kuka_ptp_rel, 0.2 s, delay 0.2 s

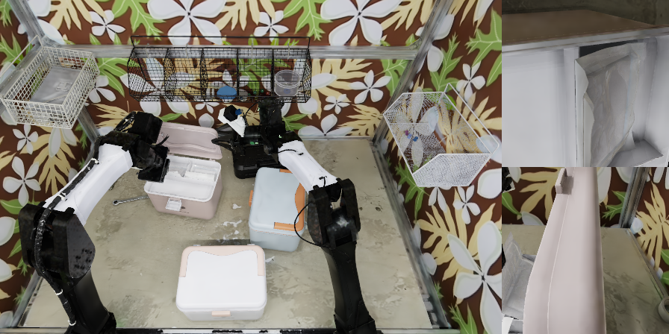R joints 19 132 118 -9 -57 -27, 515 44 247, 17 96 -22, 98 -14 13, 39. L joints -13 108 99 -56 -1 -94, 441 204 174, 40 -8 -91, 90 -16 41, 1. Camera -106 -59 876, 63 0 -78, 0 -100 0

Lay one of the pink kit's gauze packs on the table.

R: GRIP(37.8)
L: PTP_REL {A1 -0.01, A2 0.02, A3 0.00, A4 0.07, A5 0.01, A6 0.01}
L: GRIP(0.0)
